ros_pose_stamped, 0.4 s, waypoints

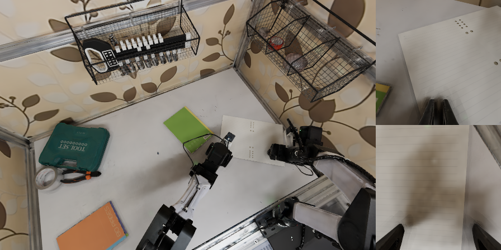R 198 -450 19, 27 -11 -96, -59 -81 -7, 85. L 335 -251 16, 39 -72 -57, -88 -48 0, 12. Camera 170 16 766, 40 -19 -90, -43 -90 1
right_pose: {position: {x: 0.1979, y: -0.4501, z: 0.0191}, orientation: {x: 0.938, y: -0.312, z: 0.149, w: 0.011}}
right_gripper: {position: 0.0846}
left_pose: {position: {x: 0.3350, y: -0.2509, z: 0.0156}, orientation: {x: 0.763, y: -0.452, z: 0.397, w: 0.236}}
left_gripper: {position: 0.0120}

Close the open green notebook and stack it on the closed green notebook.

right_pose: {position: {x: 0.2016, y: -0.4518, z: 0.0171}, orientation: {x: 0.938, y: -0.311, z: 0.151, w: 0.011}}
right_gripper: {position: 0.0848}
left_pose: {position: {x: 0.3267, y: -0.2404, z: -0.0104}, orientation: {x: 0.782, y: -0.461, z: 0.359, w: 0.218}}
left_gripper: {position: 0.0116}
